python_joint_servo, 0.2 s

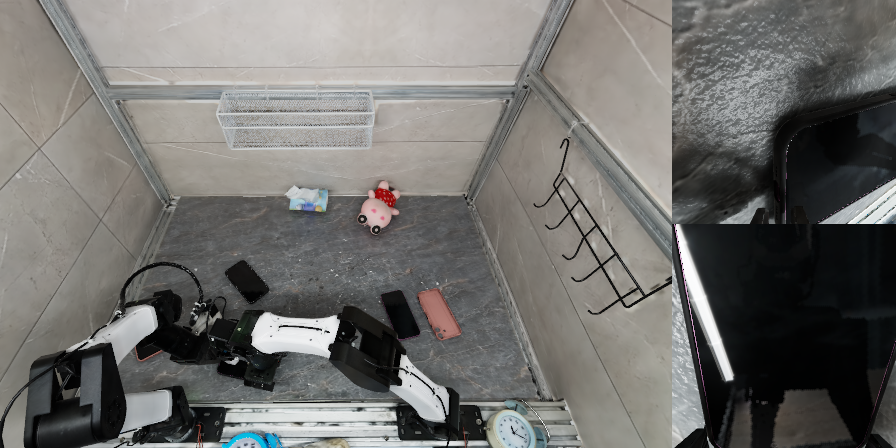R joints 74 129 102 -64 0 -6, 119 106 23, -1 -1 -100, 98 -18 -1, 72. L joints 12 75 32 -58 28 24, 142 255 27, -9 -49 -87, -14 -85 50, 13. Camera -117 -57 888, 64 -1 -77, -1 -100 0
right.servo_j([1.297, 2.250, 1.776, -1.120, 0.002, -0.104])
right.gripper.move(0.072)
left.servo_j([0.201, 1.316, 0.561, -1.020, 0.486, 0.422])
left.gripper.move(0.013)

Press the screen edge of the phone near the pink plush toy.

left.servo_j([0.175, 1.325, 0.533, -0.974, 0.489, 0.397])
